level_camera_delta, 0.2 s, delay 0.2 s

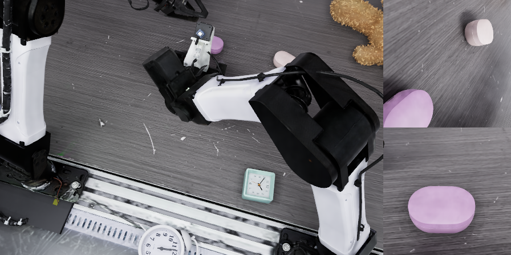R 28 647 453, 27 48 83, 95 1 -32, 75. L 14 608 554, 82 53 -22, 37 -79 -50, 50. Camera 703, 0 92 40, 100 0 0

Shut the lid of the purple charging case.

done
